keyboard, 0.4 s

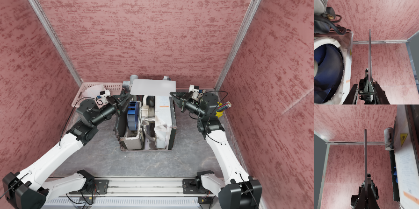R 71 500 457, -78 0 63, 0 100 1, 3. L -142 508 443, 71 0 71, 0 -100 0, 26. Camera 885, 0 79 62, 100 0 0

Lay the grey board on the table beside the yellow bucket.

R> d66 f10 w9 k1 e24 l2 x3 L> a4 f28 s23 k8 q5 j13 x26
